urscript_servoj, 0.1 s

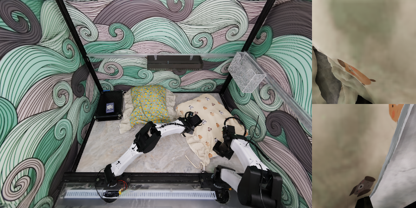R joints -14 62 31 -54 3 29, 149 -349 38, 8 -7 -99, -67 -74 0, 0. L joints -60 143 117 -37 -21 -31, 347 -171 28, 53 -20 -82, -38 -92 -3, 0. Camera -153 45 866, 66 1 -75, 1 -100 -1
servoj([-0.2359, 1.0748, 0.5325, -0.9491, 0.0536, 0.4988]) # right
rq_move(255) # right
servoj([-1.0502, 2.4941, 2.0506, -0.6485, -0.3689, -0.5486]) # left
rq_move(255) # left

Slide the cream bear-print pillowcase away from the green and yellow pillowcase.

servoj([-0.0869, 1.1879, 0.5942, -0.8895, 0.1089, 0.7680]) # right
servoj([-0.9834, 2.5270, 2.0743, -0.5144, -0.2967, -0.3785]) # left
